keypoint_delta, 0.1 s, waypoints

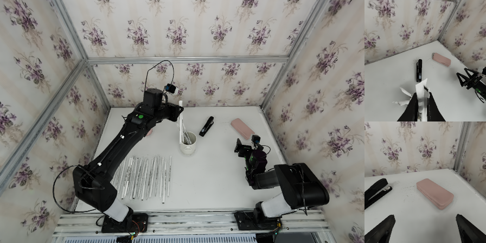R 356 759 497, 12 17 98, 99 4 -12, 84. L -9 539 534, 65 43 63, 75 -27 -60, 11. Camera 877, 0 76 65, 100 0 0

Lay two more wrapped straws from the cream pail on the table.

R500500500 L511513416436591471440577465
